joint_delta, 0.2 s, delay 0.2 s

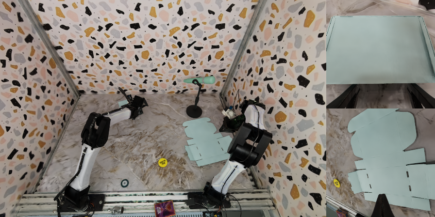R joints -32 109 91 -78 -26 -30, 321 -422 135, 17 42 -89, -2 -91 -42, 0. L joints -27 140 106 -22 -30 -38, 558 121 29, 66 23 -71, 36 -93 3, 69. Camera -142 -67 858, 66 -3 -75, -2 -100 1

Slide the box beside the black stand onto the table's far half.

R500500500500500500501 L483469470473475489501
